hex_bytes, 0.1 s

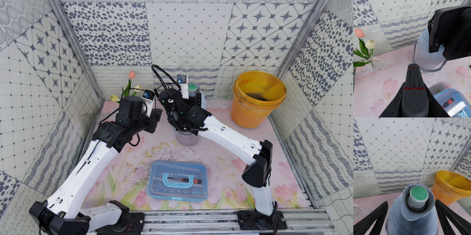R 48 509 558, 26 18 95, 96 -13 -24, 86. L -91 554 460, 33 57 75, 91 0 -41, 26. Camera 885, 0 77 63, 100 0 0

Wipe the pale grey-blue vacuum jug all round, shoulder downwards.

80080080080880D7FB002800800800800800800DB7
